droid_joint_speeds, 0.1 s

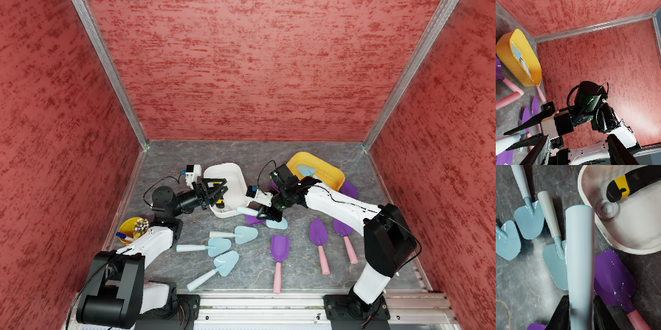R joints 37 101 74 -39 -27 -32, 277 5 112, 2 57 -82, 97 -20 -11, 19. L joints -5 74 27 56 57 -88, 303 130 254, 44 -89 8, -19 -1 98, 51. Camera -125 62 887, 63 -1 -78, 0 -100 2

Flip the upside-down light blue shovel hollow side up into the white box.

[-0.14, -0.50, -0.79, 1.38, -0.33, 1.87, 1.00, 0.00, 0.00, 0.00, 0.00, 0.00, 0.00, 0.43]
